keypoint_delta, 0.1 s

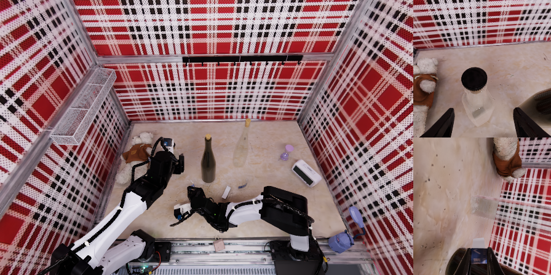R -84 810 353, -52 42 74, -26 -91 33, 19. L -149 655 443, 9 46 89, 100 0 -10, 70. Camera 898, -1 77 64, 100 1 0

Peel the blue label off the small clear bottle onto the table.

R499514494510515491509527493 L497495486496499505486497499
